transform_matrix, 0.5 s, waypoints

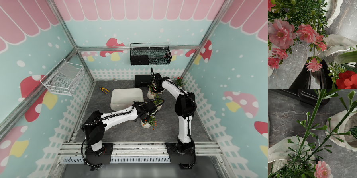R 483 -185 97, 31 -3 -95, 24 -96 11, 14. L 214 -44 108, 25 -20 -95, -85 -52 -11, 12. Camera -56 44 796, 63 0 -77, -1 -100 0
right matrix: 0.919 0.240 0.314 0.483 0.261 -0.965 -0.026 -0.185 0.296 0.106 -0.949 0.097; gripper: 0.014
left matrix: 0.469 -0.846 0.252 0.214 -0.830 -0.520 -0.203 -0.044 0.303 -0.114 -0.946 0.108; gripper: 0.012

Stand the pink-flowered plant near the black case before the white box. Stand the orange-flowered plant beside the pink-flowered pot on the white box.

right matrix: 0.911 0.246 0.332 0.482 0.266 -0.964 -0.017 -0.184 0.316 0.104 -0.943 0.174; gripper: 0.000
left matrix: 0.469 -0.848 0.248 0.211 -0.822 -0.522 -0.229 -0.040 0.323 -0.097 -0.941 0.177; gripper: 0.000
